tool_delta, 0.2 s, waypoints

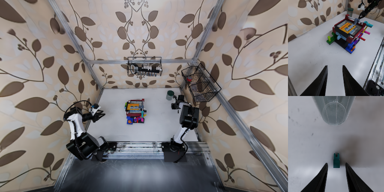R 327 861 544, -4 88 47, 100 0 7, 42. L -377 671 366, 61 56 56, 67 0 -74, 34. Camera 896, -2 77 64, 100 2 0

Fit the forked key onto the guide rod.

R505501516500501500501 L501500500499500500501
